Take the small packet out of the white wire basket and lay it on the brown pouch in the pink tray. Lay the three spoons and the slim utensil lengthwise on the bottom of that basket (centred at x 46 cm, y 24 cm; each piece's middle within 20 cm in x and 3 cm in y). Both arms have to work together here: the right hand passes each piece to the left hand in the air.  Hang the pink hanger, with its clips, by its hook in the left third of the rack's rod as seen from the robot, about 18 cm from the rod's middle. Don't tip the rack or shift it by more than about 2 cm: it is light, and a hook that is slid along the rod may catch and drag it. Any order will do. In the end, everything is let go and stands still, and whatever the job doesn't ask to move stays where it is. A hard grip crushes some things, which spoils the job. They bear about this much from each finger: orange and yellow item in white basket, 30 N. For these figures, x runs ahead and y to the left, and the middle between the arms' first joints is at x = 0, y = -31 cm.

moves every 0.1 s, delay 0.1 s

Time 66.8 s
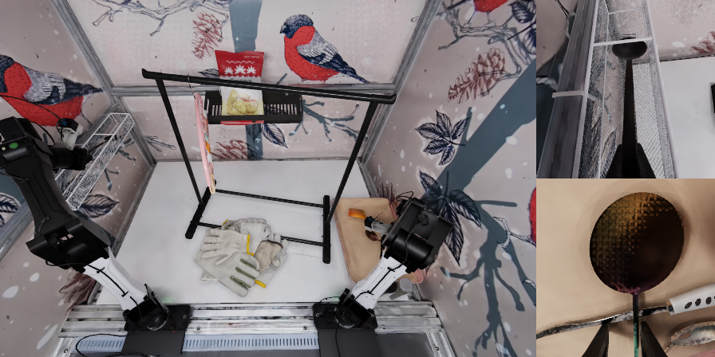C549 R622716339501600495567503574029 L353631386493569572599514495010

R507505504503499498500 L494503527502496503491
R507505504503499498471 L494503521501496503491
R507505504503499498471 L496503516500497502491
R504504501501499499488 L496502510499497502491
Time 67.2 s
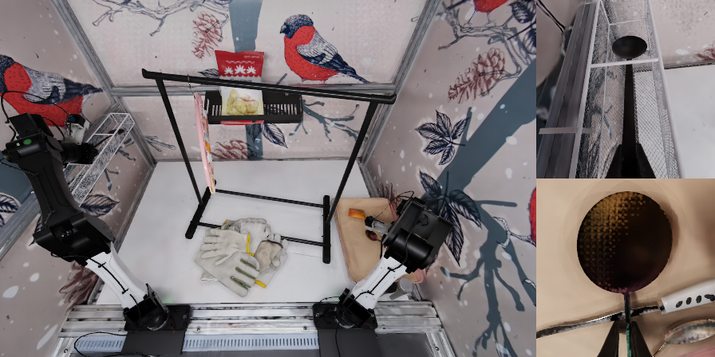C549 R623716340502600497567501574009 L353633394492567573599516496010

R503504500500499499495 L496502506499497502491
R503504500500499500495 L498501502499497501491
R503504500500499500495 L499501501499497501491
R502504500 L499500500499497501514
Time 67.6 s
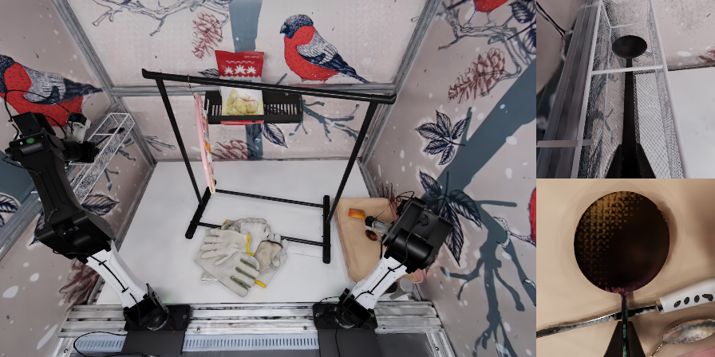C549 R623716340502600497567501574005 L352633396492567574599516496010

R502504500 L499500500499497501511
R503504500 L499495497500498501508
R503504500 L500490495502499501500
R503504500 L502478488506499501500
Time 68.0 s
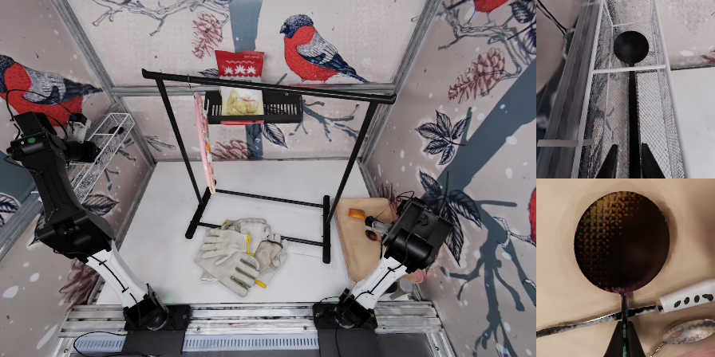C549 R623716340502600497567501574005 L352633396490568573599516498020

R503504500 L504466482509499501500
R503504500 L507457478512500502500
R502504500 L506448477515500503500
R502504500 L505458482512501502500
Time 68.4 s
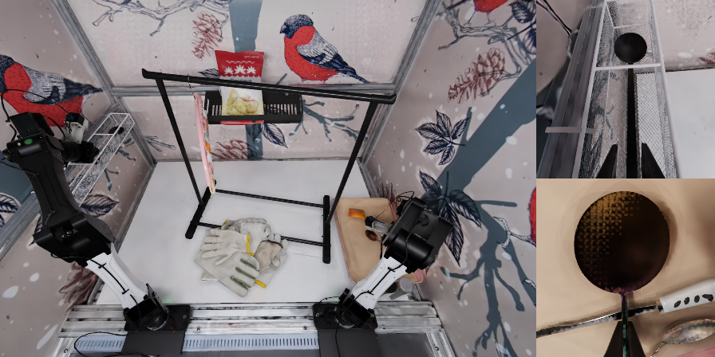C549 R623716340502600497567501574005 L353630393489565575599516500020

R503504500 L504471490509502502500
R503504500 L503484496506502500500
R503504500 L502488497504502500500
R502504500 L502488497504501500500
